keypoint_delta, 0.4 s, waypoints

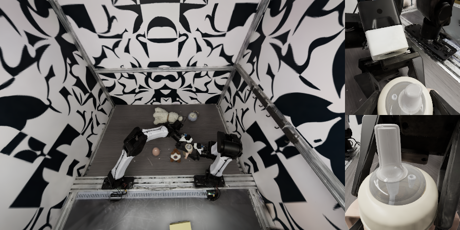R 121 839 340, -96 11 25, 25 4 97, 67. L 118 794 342, 73 43 -53, -57 -5 -82, 59. Camera 893, 0 77 64, 100 0 0

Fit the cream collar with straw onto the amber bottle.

R497500498502503505494499486 L502502508480502493482500463
